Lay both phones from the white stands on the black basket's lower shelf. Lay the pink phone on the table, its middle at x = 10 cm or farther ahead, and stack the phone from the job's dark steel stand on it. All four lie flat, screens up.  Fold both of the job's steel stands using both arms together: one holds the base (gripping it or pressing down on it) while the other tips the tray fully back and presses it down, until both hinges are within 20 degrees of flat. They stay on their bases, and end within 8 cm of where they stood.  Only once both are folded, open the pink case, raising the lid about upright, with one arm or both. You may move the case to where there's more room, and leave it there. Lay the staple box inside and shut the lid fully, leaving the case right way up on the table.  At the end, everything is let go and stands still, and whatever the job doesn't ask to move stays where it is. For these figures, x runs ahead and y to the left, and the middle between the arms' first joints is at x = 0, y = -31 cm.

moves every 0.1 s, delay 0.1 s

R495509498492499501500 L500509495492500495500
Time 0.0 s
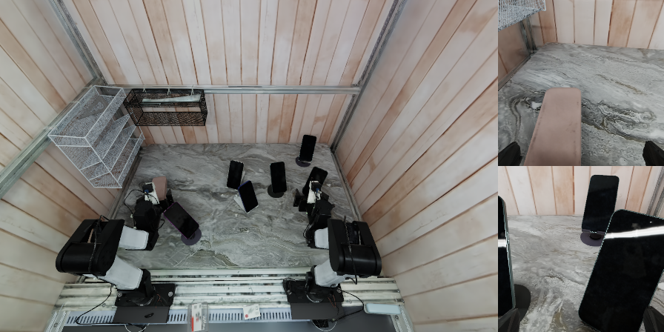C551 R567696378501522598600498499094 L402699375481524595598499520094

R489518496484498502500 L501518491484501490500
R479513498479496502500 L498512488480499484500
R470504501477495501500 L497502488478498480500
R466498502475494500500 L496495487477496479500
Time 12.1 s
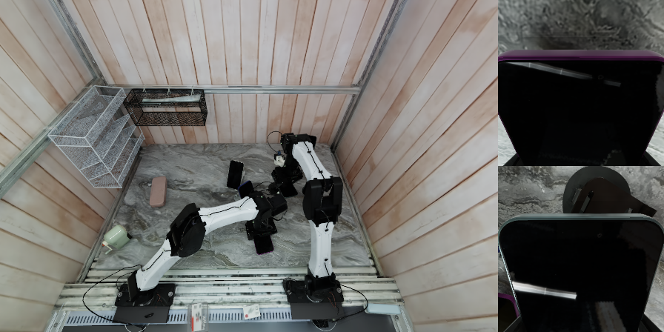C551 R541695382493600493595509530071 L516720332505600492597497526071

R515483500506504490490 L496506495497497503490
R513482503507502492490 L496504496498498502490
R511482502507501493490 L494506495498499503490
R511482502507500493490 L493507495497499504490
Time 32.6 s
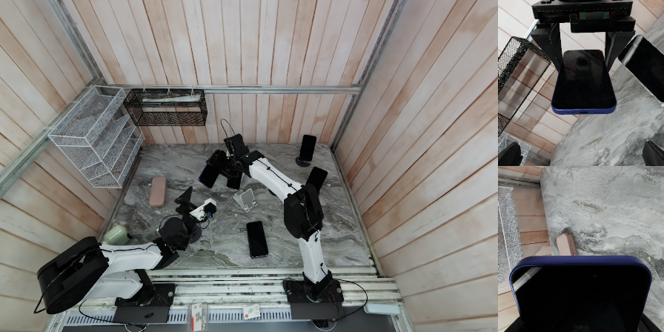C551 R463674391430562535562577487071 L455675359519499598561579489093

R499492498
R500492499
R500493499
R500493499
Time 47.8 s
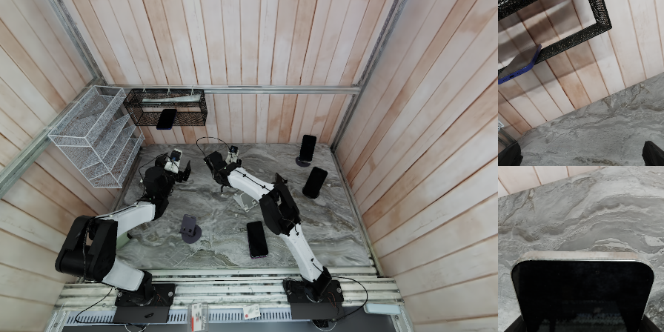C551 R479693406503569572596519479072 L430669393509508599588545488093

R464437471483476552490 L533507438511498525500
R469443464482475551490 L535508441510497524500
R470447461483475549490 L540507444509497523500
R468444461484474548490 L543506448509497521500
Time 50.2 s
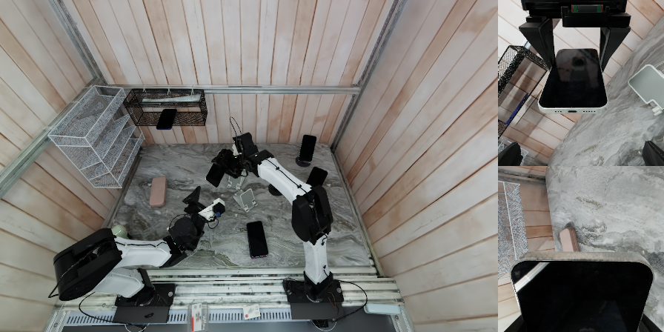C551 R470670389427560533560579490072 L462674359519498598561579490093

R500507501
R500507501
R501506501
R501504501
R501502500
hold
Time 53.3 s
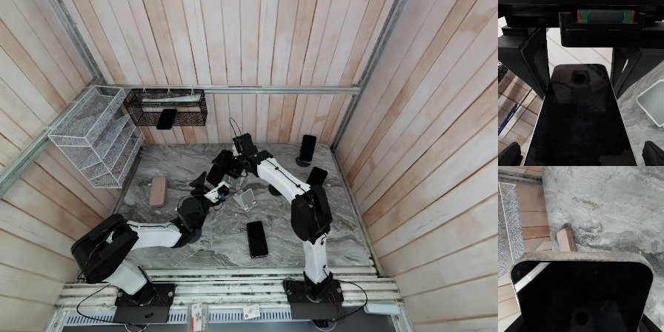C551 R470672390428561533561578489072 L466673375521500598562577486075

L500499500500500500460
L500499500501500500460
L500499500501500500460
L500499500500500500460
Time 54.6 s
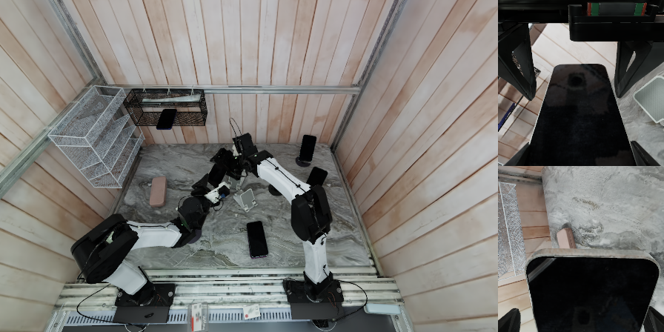C551 R470672390428561533561578489093 L466674375521502598561578485071

R554478471501496498500 L475469519499495479490
R565485471506491493484 L456454535495491465490
R567494476512485488484 L445445544492490454490
R561514487516476480491 L440450547489490449490
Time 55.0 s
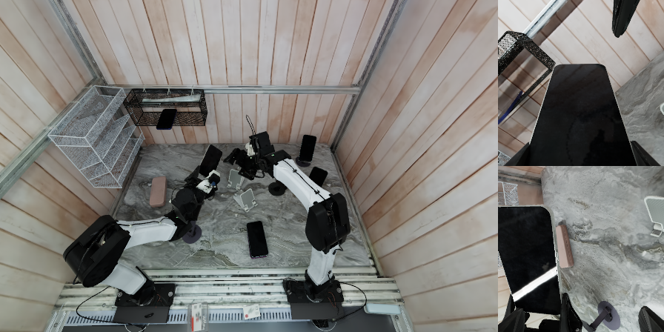C551 R490664385429561536565576498078 L453661386510497599581558494071

R555531493518470473500 L442465546485492448490
R552536499518465471500 L456495538480494456490
R551534503518462472500 L467516530477496463490
R553532507517460474500 L486529516480499476490
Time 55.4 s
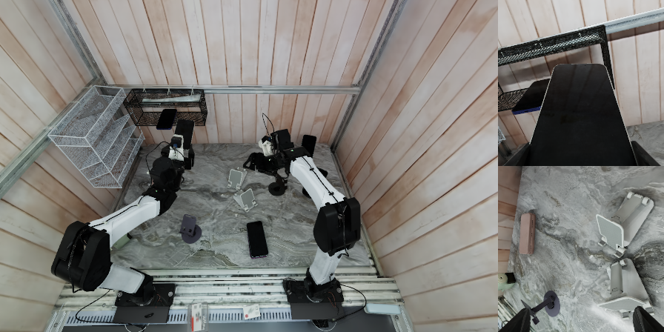C551 R508670388438571533578554531078 L432645400496500600599512504071

R556532505515459476500 L500535508483502487490
R556532503513458479500 L507531502487503495490
R555532501511457481500 L506521500491502498490
R551536499511455483500 L504512500495501499490
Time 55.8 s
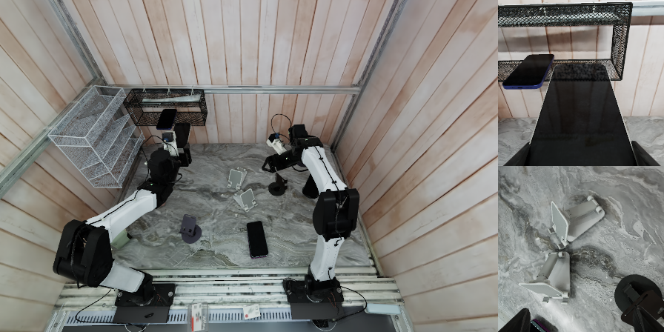C551 R529677395446580528571525566078 L431651402498511599600501502071

R548540497510453484500 L503508500496501500490
R541550492509451487500 L503506500497501500490
R536556490509451489500 L503504500
R526556484503460493500 L502501501
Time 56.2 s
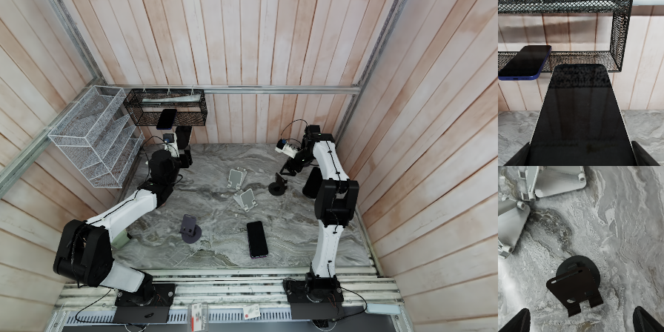C551 R545689399450584519539502592078 L431654402498515599600501502071

R517551483499469496500 L502499501
R507534483496481498500 L501497500
R501522482494489500500 L500497500
R498514482492495501500 L499498500
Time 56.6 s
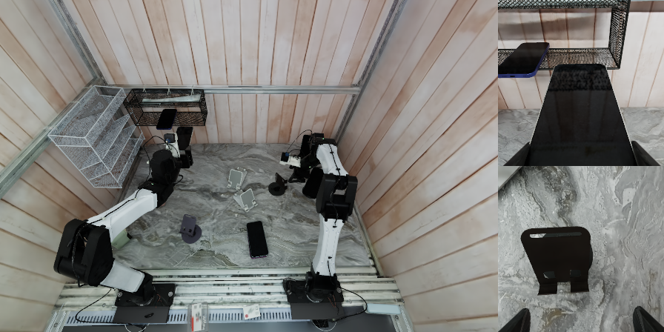C551 R550698399450586513515494599078 L432654402499516599600501501071

R498513482490498501500 L499498500
R498512483489499501500 L499498500
R498512483489500501500 L499498500
R498512485490500501500 L499498500
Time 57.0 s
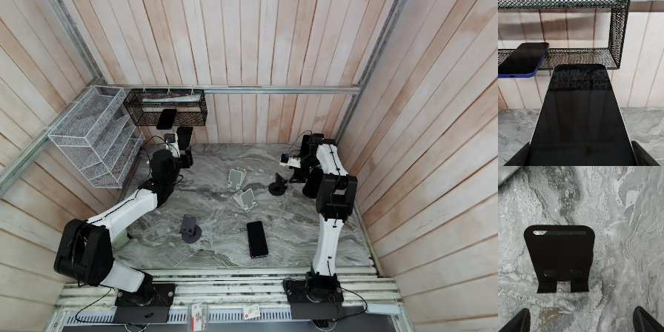C551 R550699398450586511513494599078 L432654402499516599600501501071

R498510488492501501500 L499498500
R499507491494501501500 L499498500
R499504494496501501500 L499498500
R500501498 L499498500
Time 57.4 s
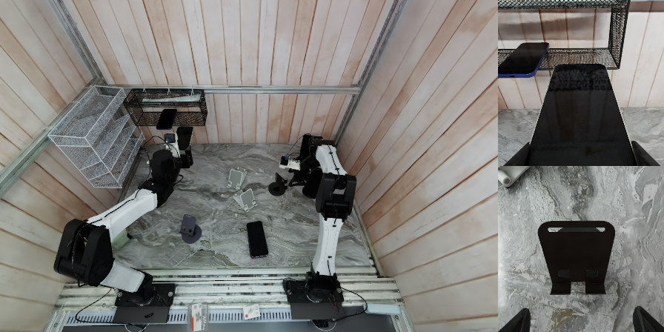C551 R549701395450586506513501599078 L432654402499516599600501501071

L499498500
hold
hold
R499499502 L500498500
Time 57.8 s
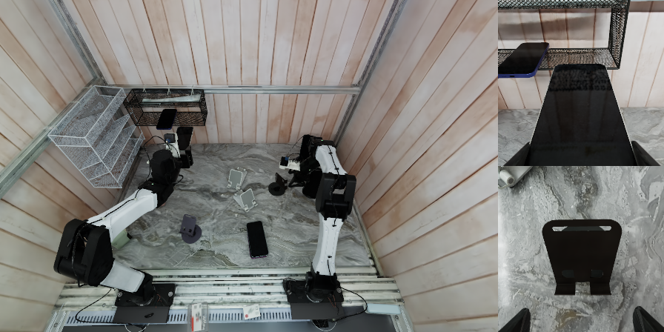C551 R549701395449586505513502599078 L432654402499516599600501501071

R499499502
R500499502
R500499501
R499499501
R499499501
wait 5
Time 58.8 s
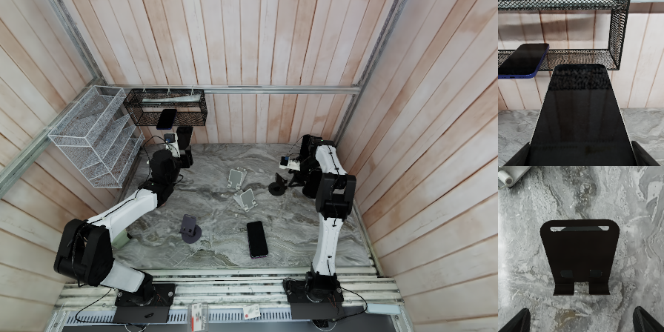C551 R549701395449586505513502599078 L432654402499515599600501501071

hold
L500499510
L500499519
L501501536
L500508547
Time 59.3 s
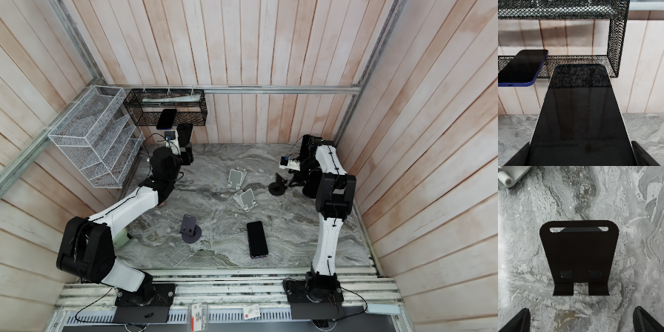C551 R549701395449586505513502599078 L433651407499513599600500501071

L498514553497500501490
L499516553496501501490
L499514552496501501490
L500513551496501501490
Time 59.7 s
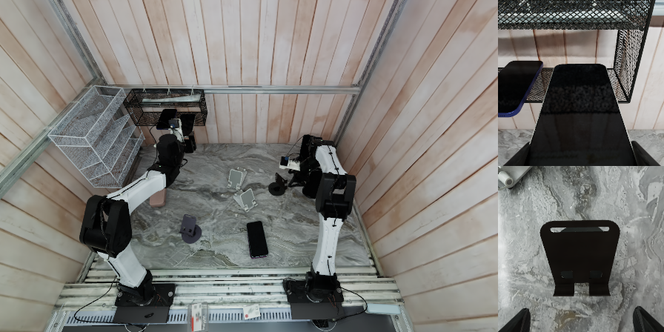C551 R549701395449586505513502599078 L432651425498512599600499502071

L500516544495501501490
L499521538495501502490
L499528527494501502490
L499530520494501502490
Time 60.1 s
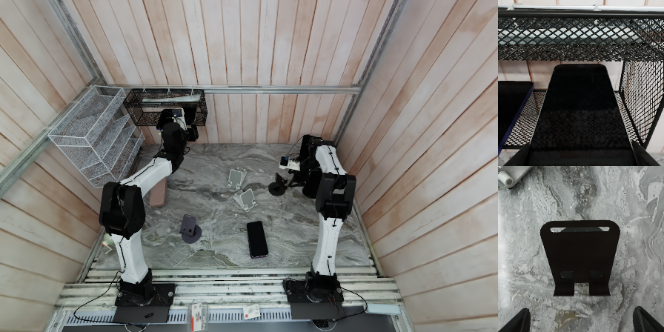C551 R549701395449586505513502599078 L432651439498509600600498502071

L499530512493501502490
L499527509494500502490
L499521505495500502490
L499517504495500502490
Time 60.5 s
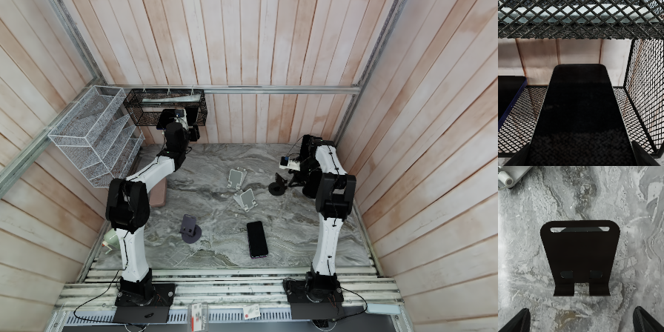C551 R549701395449586505513502599078 L432655442499511599600499502071

L498515503496500502490
L498515503496500502490
L498517502495500502490
L498517502495500502490
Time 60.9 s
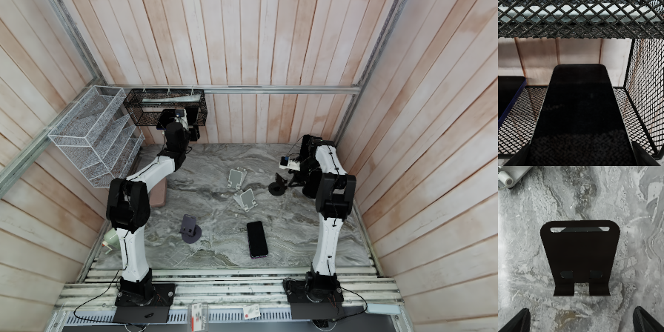C551 R549701395449586505513502599078 L432655442499511599600499502071

L499515502496500502490
L499512501496500501490
L500507500
hold
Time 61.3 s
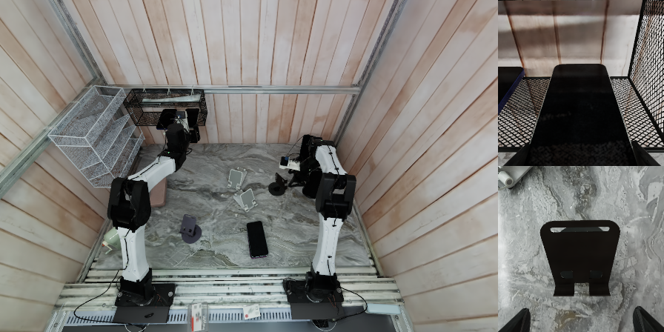C551 R549701395449586505513502599078 L432660442498515599600500502071

hold
L500498500
L500498500
L500498500
L500498500
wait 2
L500498500501500500523
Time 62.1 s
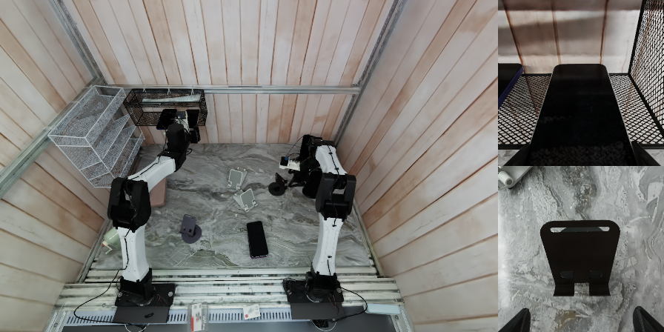C551 R549701395449586505513502599078 L432660442498516599600500502071

L500499500501500500523
L500499500501500500521
L500503499
L500506499
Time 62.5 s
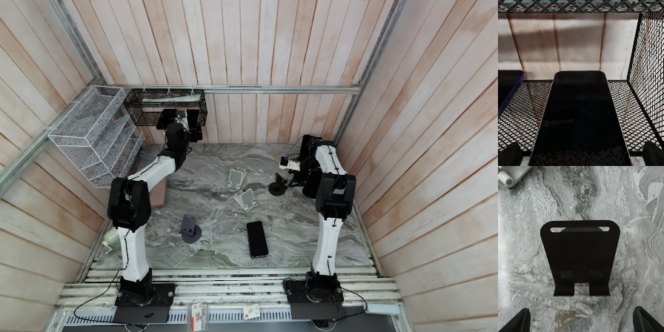C551 R549701395449586505513502599078 L432658443498513599600500502093

L500507499
L499505489
L499503478500499500500
L502504462499499502500
L506496450500500503500
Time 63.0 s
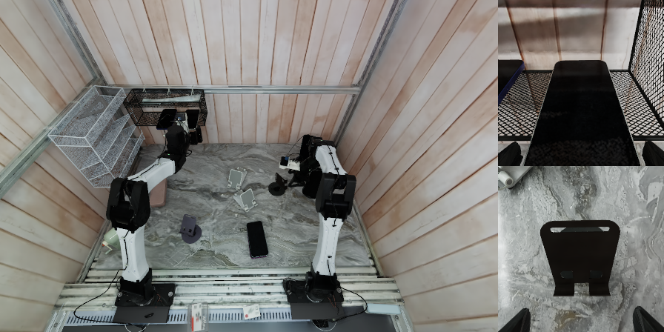C551 R549701395449586505513502599078 L431664438498518598600501502093

L521491448501501507500
L537494451501502511500
L554506456498505517460
L561521459494505521460
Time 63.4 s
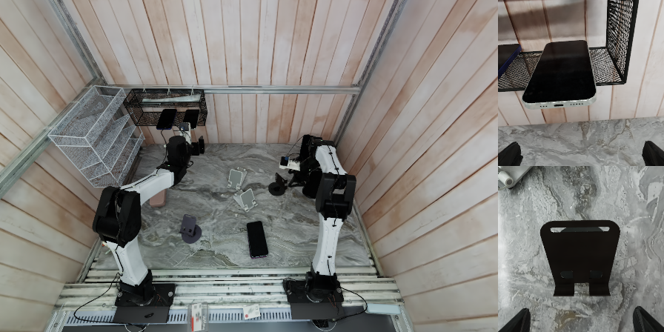C551 R549701395449586505513502599078 L442662423502518598600509496075

L562527459493506524460
L559526457492506526460
L557525455491507528460
L555524454491507531476
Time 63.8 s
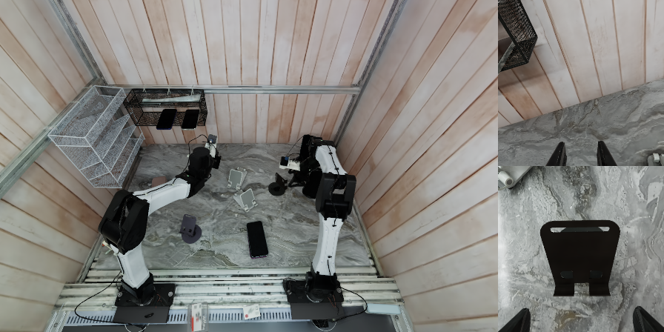C551 R549701395449586505513502599078 L467669411510524597594530483007

L555524454492509533494
L556523455493511535500
L557525460494513538500
L558533463495515540500
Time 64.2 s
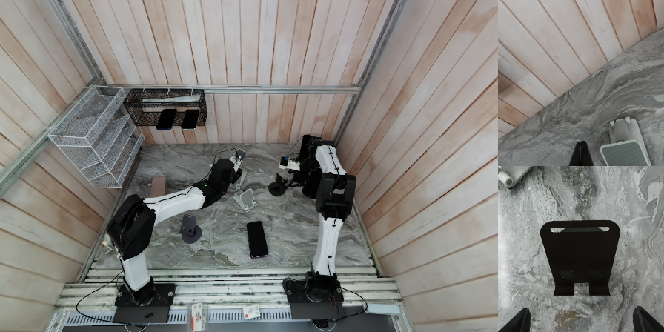C551 R549701395449586505513502599078 L490671396518531593578554467000

L557550467495517544500
L555562470495519547500
L551569476497520548500
L548571480500522548500
